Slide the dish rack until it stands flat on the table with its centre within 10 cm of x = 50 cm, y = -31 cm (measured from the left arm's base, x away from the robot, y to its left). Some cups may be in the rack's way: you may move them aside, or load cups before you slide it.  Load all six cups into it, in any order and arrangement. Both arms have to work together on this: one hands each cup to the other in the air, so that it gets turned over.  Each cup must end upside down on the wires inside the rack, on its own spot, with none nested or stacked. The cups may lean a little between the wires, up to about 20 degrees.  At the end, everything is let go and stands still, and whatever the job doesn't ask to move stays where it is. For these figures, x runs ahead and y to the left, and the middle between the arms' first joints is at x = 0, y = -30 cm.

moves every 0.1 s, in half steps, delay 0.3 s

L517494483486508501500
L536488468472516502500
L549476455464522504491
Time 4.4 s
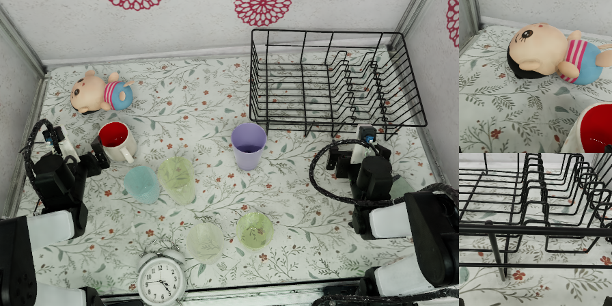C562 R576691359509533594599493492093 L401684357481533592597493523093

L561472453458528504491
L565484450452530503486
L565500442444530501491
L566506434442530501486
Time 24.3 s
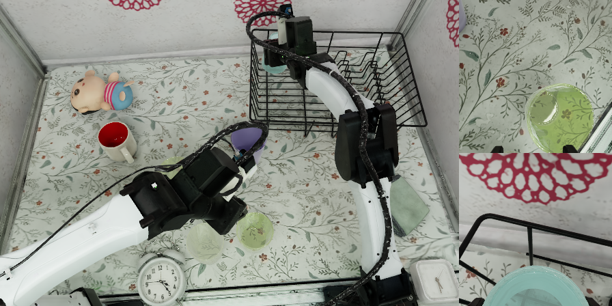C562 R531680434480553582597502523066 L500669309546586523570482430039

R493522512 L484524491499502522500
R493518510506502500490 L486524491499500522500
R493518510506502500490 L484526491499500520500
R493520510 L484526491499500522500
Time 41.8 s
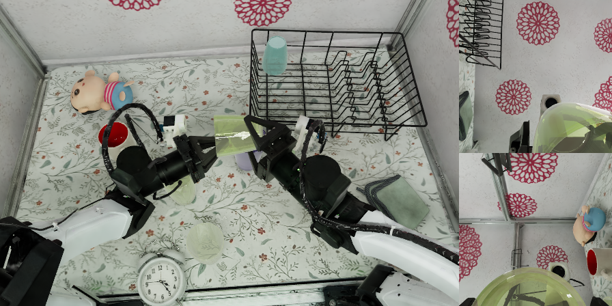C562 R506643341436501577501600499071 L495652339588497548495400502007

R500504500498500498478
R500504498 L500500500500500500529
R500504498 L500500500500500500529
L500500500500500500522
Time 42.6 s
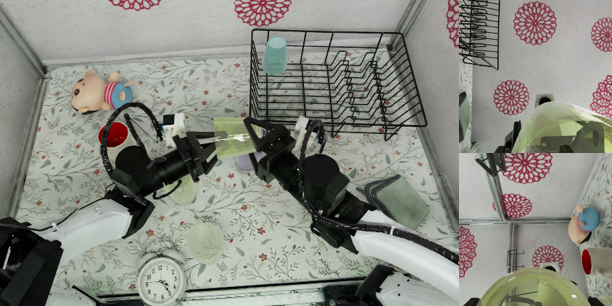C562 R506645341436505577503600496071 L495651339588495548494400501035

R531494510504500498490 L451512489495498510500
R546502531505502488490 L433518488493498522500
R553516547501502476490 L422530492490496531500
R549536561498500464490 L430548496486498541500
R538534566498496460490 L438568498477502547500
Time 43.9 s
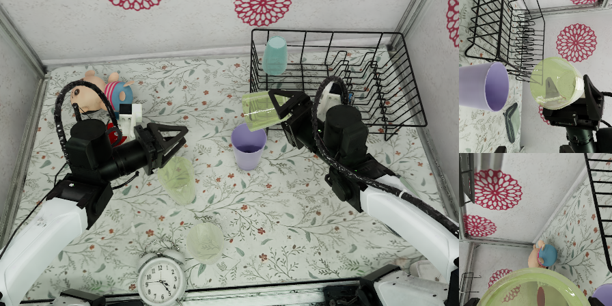C562 R523650363444524580535593497071 L472652343580526554528404505035

R532534562498498460490 L450564497476502537500
R531528558498498464490 L452566497474500535500
R534532562498498462490 L448566501474498537500
R536536562498498460490 L444566499474498539500
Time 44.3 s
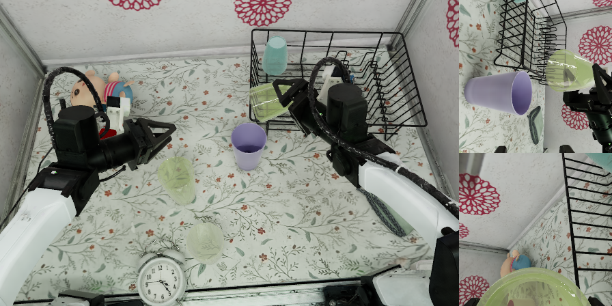C562 R528654374450534580552585497071 L464653345574539554543410506035

R535534558498498464490 L448562497476498535500
R538536562498500462490 L444560499476498537500
R542536565498502460490 L442562497476496537500
R538532562498502464490 L446558497476496535500
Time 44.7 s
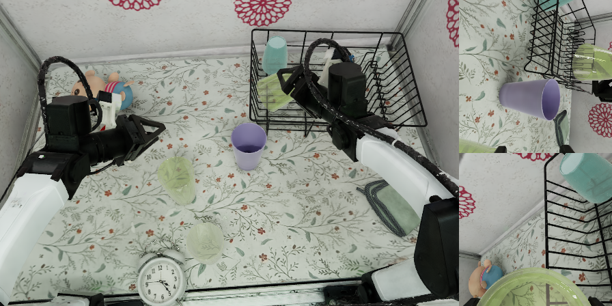C562 R533657384456542579567575498071 L457656348565553554558419510035

R544534565498504462490 L442558497476496535500
R548538567496504458490 L440558495474496537500
R545534561498504462490 L444556495476496533500
R548538565496506460490 L442556495476496535500
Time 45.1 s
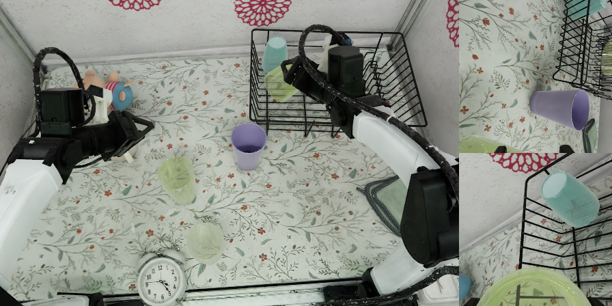C562 R538661395464549579580560499071 L448659351553566554571431515035

R550540565496506458490 L438558494474496537500
R547536561496506462490 L442554495474496535500
R550538563496506460490 L438554494476496535505
R554542563494506458490 L436556490474494537505
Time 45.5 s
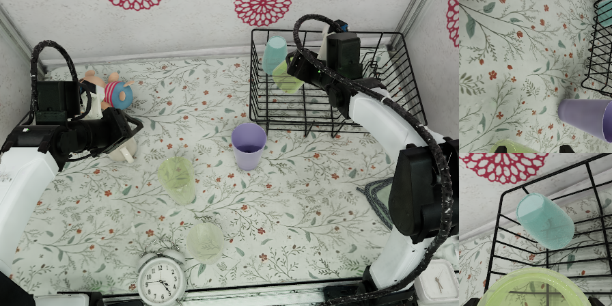C562 R543664405473554580589546499071 L442662353542574553580442518035

R551536561496506462490 L442552491474494533500
R551544561496508462490 L438552492474494535500
R549552561494508462490 L434552492476494537500
R543548557496508466490 L440552491476494533500
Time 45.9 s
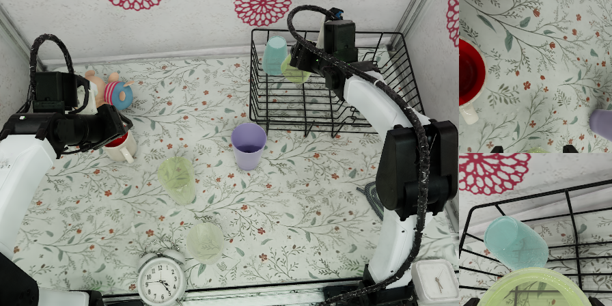C562 R548668416483557581596529499071 L434665356527581551588457522039

R543556555496506468490 L438552490476494535500
R541558546494506472490 L438550490476494533500
R539552546495508476490 L440546491476494533500
R532540532495508482490 L455542487477494523500
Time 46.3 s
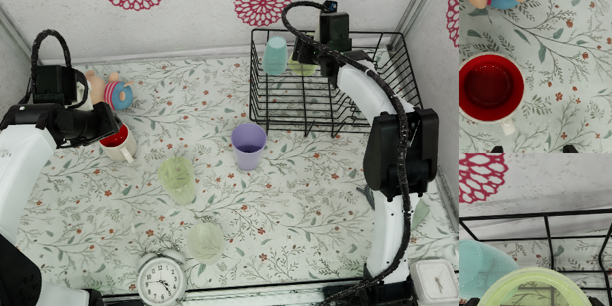C562 R552673426493559581599513499071 L426667358513586549593472525039

R525542517497506488490 L461540484477496521500
R519540511496506492490 L465540482479496519500
R517540513498506494490 L465542482479496517500
R515542515498506496490 L467540482479494515500
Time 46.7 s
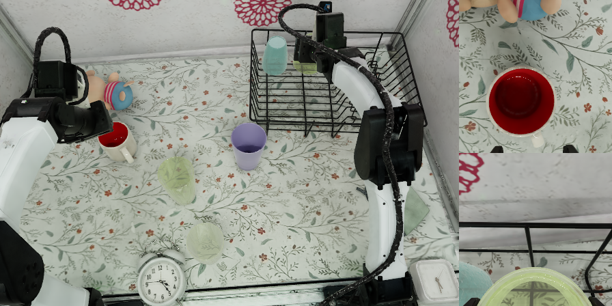C562 R555679432499560580600503498071 L420669360501588547595484526039

R515534515500506498490 L471540484479494513500
R515524517502508498490 L473538484479494511500
R515516519506508498490 L475536483479496511500
R515514519506508498490 L475536481479496511500
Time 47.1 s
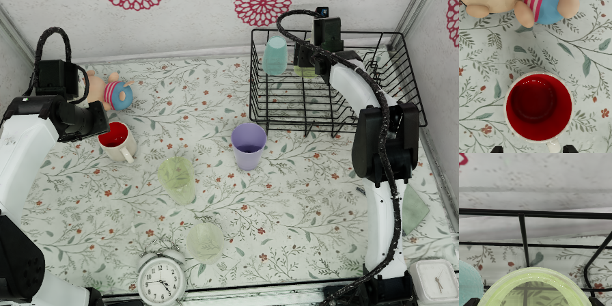C562 R556685432501562578600501499071 L417670361494589546596492528039

R513518517506506500490 L477538479479496511500
R513516515504506500490 L481536479480496507500
R513514511502506500490 L485536477482496505500
R514514509502506500490 L487534477482496503500
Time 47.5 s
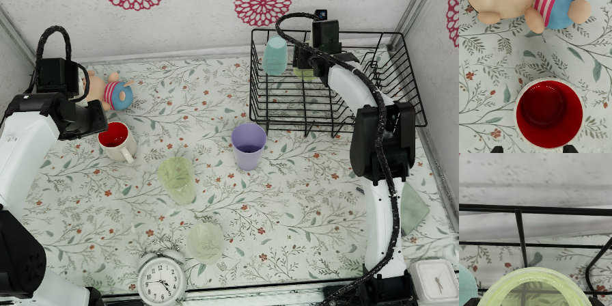C562 R556687434501561579600500498071 L414671362490589545596497528039

R514514507500506500490 L489536477482496503500
R514514507500506500490 L489534477482496501500
R514514507500506500490 L491532479484498501500
R514514505500506500490 L495524482488498501500
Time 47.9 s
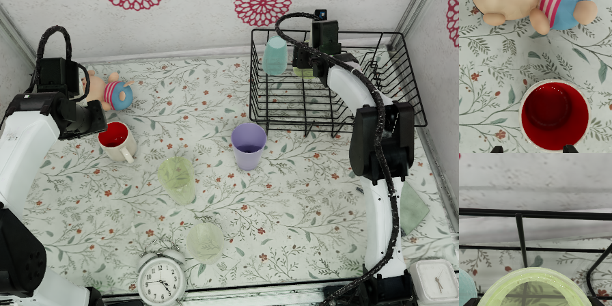C562 R556687434501560580600500498071 L414672361488589544596498529039

R510514501 L499512488492500500500
R508512498 L500506492
R504514496 L502506496
R502512496
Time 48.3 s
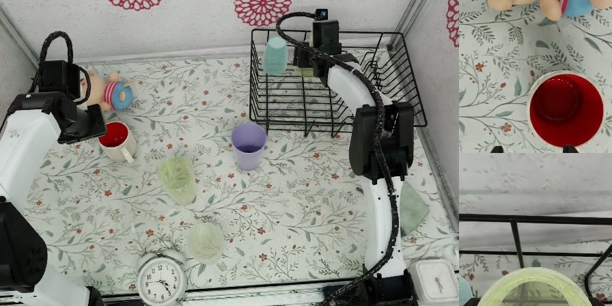C562 R557687435502559581600500497071 L412674359487591539595500530039

R502512496
R502512496
R500512496
R500512496
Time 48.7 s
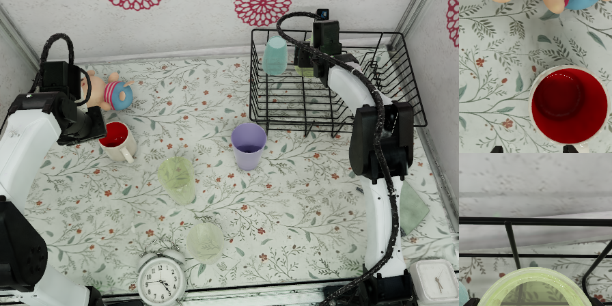C562 R557687436503559581600500496071 L413675359487592537595501530039

R500512496
R500512496
R500512496
R500510496
R500510496
R500510496
R500510496
R500510496
R500510496
R500510496
R500506496498500500515 L493526512
R500502496498500500515 L485552519
R500500496498500500513 L483564521
R498466494 L487570519
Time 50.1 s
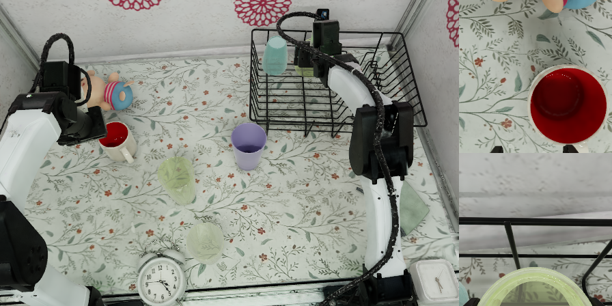C562 R558687436503559581600500496072 L413675359488592538596500529040

R496432494508498502500 L493558522
R494414496510498503500 L497546524
R494402496512498503500 L497540518
R492390498516498503500 L497534514
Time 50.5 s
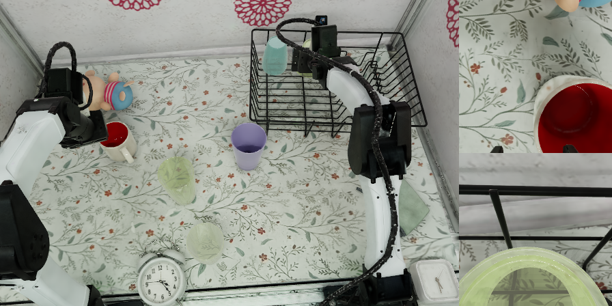C562 R558693433505565576600498495085 L410686363488592537595501530040

R492376502520498503500 L497530510
R492366506524498505500 L498526506
R490360507526498505500 L498526502
R490358507526498505500 L498528500
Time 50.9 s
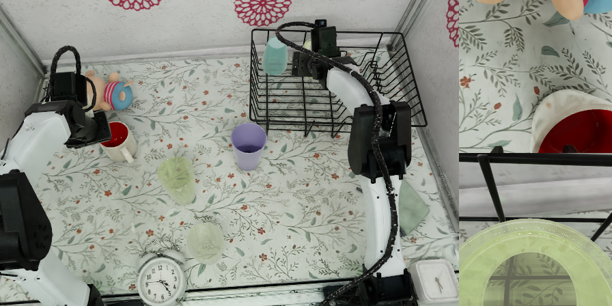C562 R559695431506569572600497495085 L409690366488592538596500530039

R490362507526498505500 L500528502
R490368507526498503500 L500526500
R489370511526498503500 L500520496
R489374511526496505500 L500514494
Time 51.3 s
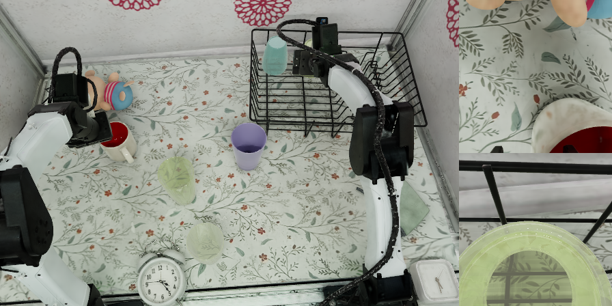C562 R559692430506569572600498494085 L409692367488592538596500530040

R487378511526496505500 L500510492
R487376513526496505500 L500510492
R487376513526496505500 L502512492
R487382513526496505500 L502510492
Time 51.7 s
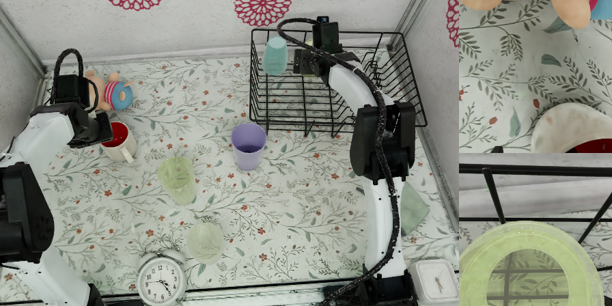C562 R559692430506569572600497494085 L409693368488591539596500530040

R487404511522496505500 L500504496
R490440507514496503500
R490478507508496502500
R492508504
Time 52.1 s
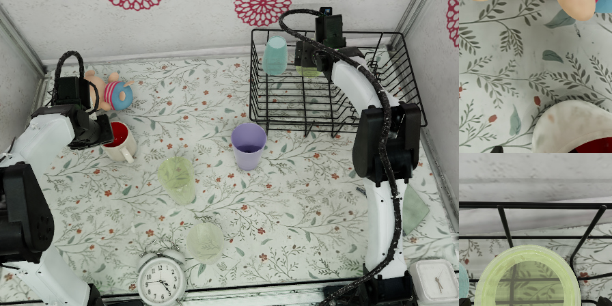C562 R559677431505562579600499494085 L409695366488592537596500529040

R494518500
R498520500
R500520498
R500522498
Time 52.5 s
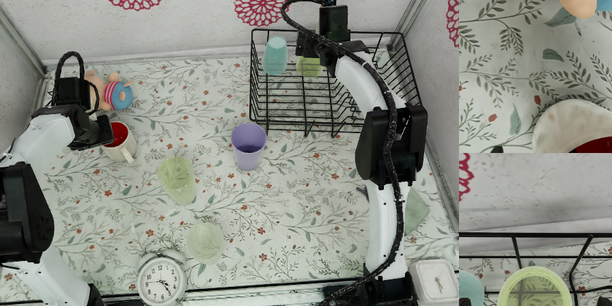C562 R558673432503559581600501495085 L409695366488592537596500529040

R500522496
R500520498
R502514498
R502510500
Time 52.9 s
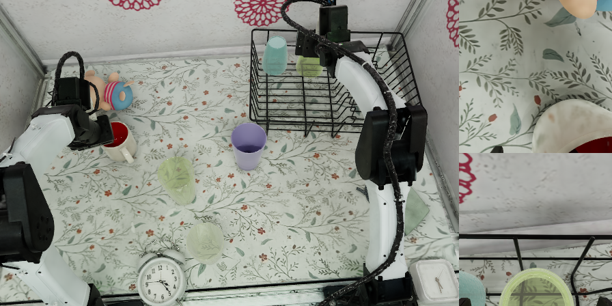C562 R558674432503559581600501496085 L409695366488592537596500529040

R500510500
R500510500
R500510500
R500510500
R500510500
R500510500
R502508500
R502508500 L500500500500500500460
R502506500 L500500500500500500460
R500504500 L500500500500500500481
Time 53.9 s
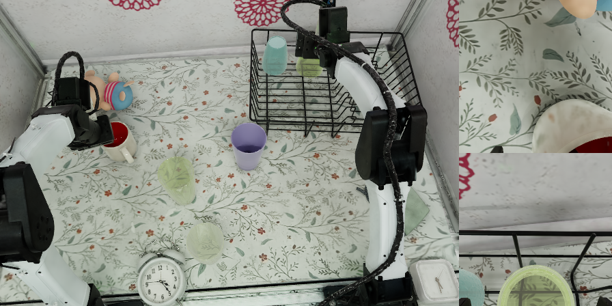C562 R558675432503559580600501496085 L409695366488592537596500529040

L500500500500498500491
L500498502502498500491
L502498502502498500491
R492492473497498510500 L502468502502498496491
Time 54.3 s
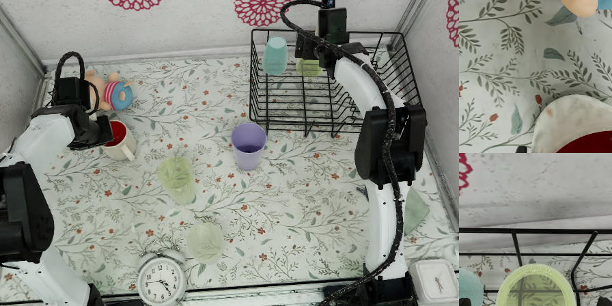C562 R558676432503560580600500496085 L409695366488592537596501529010

R481486447495496522500 L502438502502498492491
R481478443497496524500 L502432502503498490491
R473430438506496532508 L504406508507498482491
R467392440514496539508 L505388512511498475491
R467390442516496537505 L510390509512498473491
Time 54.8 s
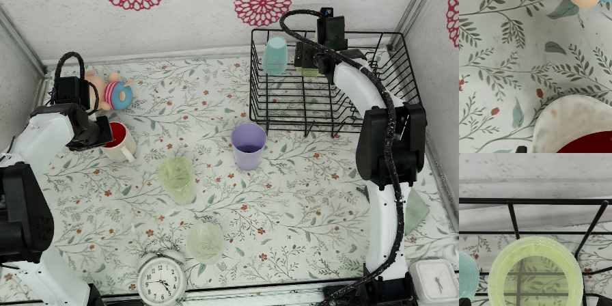C562 R557686425500568573600504497085 L409693365489594534596501529010

R466398438514496541500 L522388503512498467491
R464414434512494543500 L536394494510498463491
R466430432506494540500 L545400489510500461491
R464428430506494542500 L557404485512498459491
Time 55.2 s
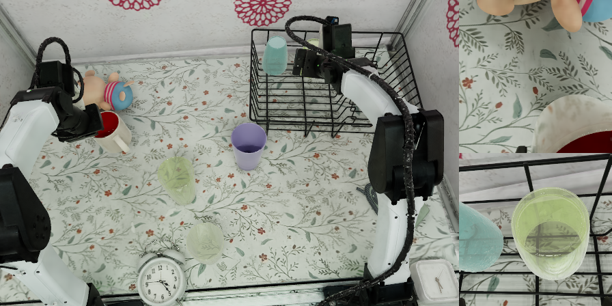C562 R554678415490566574598518497092 L408683367498594535595491531010

R462422428507494545500 L569406482513498455491
R466424430508494543500 L571410482513498457491
R464422428508494543500 L585414481515498455491
R462422428507494545500 L597420480517500453491
